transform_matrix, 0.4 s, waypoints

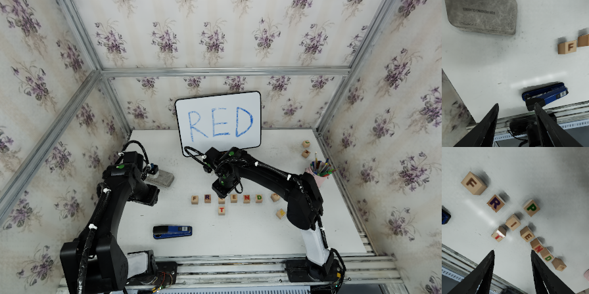R 277 21 116, 9 7 -99, 73 -68 2, 51. L 231 316 141, 16 -4 -99, -26 -97 -1, 53. Camera -133 50 875, 65 -2 -76, -2 -100 1
right matrix: 0.673 0.734 0.089 0.277 0.731 -0.679 0.070 0.021 0.112 0.018 -0.994 0.116; gripper: 0.051
left matrix: 0.953 -0.257 0.159 0.231 -0.255 -0.966 -0.036 0.316 0.163 -0.007 -0.987 0.141; gripper: 0.053

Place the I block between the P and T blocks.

right matrix: 0.971 0.006 0.239 0.248 0.007 -1.000 -0.003 -0.001 0.239 0.005 -0.971 0.159; gripper: 0.052
left matrix: 0.953 -0.257 0.160 0.231 -0.255 -0.966 -0.036 0.316 0.164 -0.007 -0.986 0.141; gripper: 0.054
